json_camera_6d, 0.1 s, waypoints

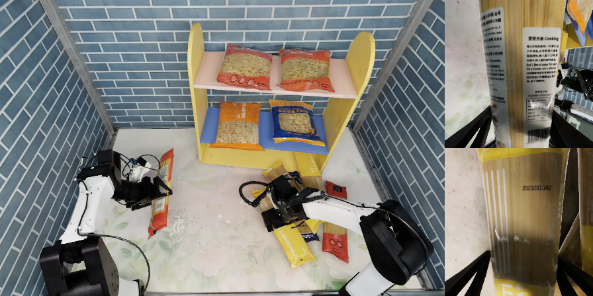R 200 257 914, -8 44 89, 94 -28 22, 89. L -198 154 806, 61 28 74, 77 -43 -47, 79. Camera 882, -1 -64 -77
{"right": {"position": [0.200, 0.257, 0.914], "rotation": [-0.345, -0.852, 0.394, 0.935, -0.277, 0.220], "gripper": 0.089}, "left": {"position": [-0.198, 0.154, 0.806], "rotation": [-0.186, -0.856, 0.482, 0.768, -0.432, -0.472], "gripper": 0.079}}

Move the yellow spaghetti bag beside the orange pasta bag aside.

{"right": {"position": [0.204, 0.259, 0.919], "rotation": [-0.337, -0.849, 0.406, 0.938, -0.270, 0.216], "gripper": 0.072}, "left": {"position": [-0.198, 0.154, 0.805], "rotation": [-0.185, -0.855, 0.484, 0.770, -0.432, -0.470], "gripper": 0.069}}
